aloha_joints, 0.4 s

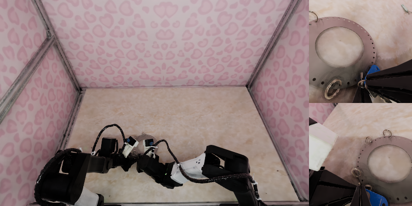R joints 70 118 58 24 29 48, 243 134 43, 69 50 -53, 32 -86 -39, 2. L joints -9 87 18 12 42 20, 240 153 14, 30 -72 -63, -72 -60 35, 2. Camera -123 56 879, 64 1 -77, -1 -100 -1
[-0.151, 1.522, 0.315, 0.216, 0.730, 0.344, 0.02, 1.223, 2.060, 1.007, 0.410, 0.512, 0.829, 0.02]

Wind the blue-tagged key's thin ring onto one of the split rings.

[-0.155, 1.514, 0.311, 0.220, 0.728, 0.337, 0.00, 1.224, 2.053, 0.992, 0.416, 0.517, 0.830, 0.00]
